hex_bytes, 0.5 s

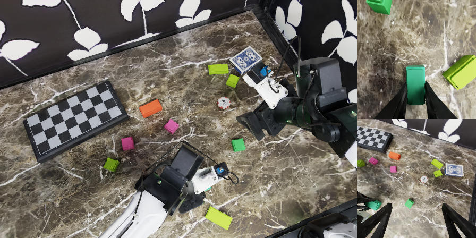R 174 576 273, -46 76 46, 71 1 70, 93. L 38 731 106, 38 91 15, 38 -1 -93, 31. Camera 759, -1 92 39, 100 1 0

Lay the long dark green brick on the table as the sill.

8008008008008008000007DE805845800800800CA9
